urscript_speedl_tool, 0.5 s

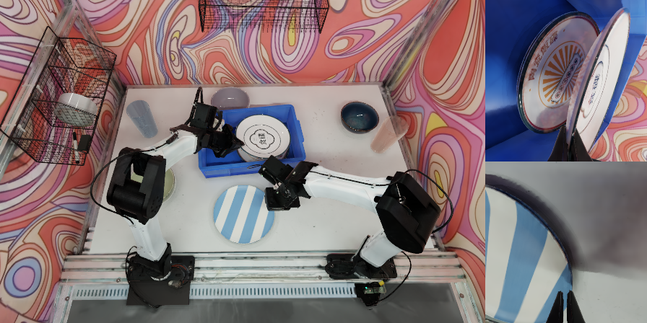R 93 853 297, -21 98 1, 97 20 9, 3. L -17 800 503, 70 66 26, 59 -74 31, 5. Camera 896, -1 88 48, 100 1 0

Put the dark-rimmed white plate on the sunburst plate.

speedl(in_tool([-0.001, 0.000, 0.000, 0.00, 0.00, 0.00]), a=5) # right
rq_move(248) # right
speedl(in_tool([-0.002, -0.028, 0.034, 0.00, 0.01, 0.00]), a=5) # left
rq_move(255) # left
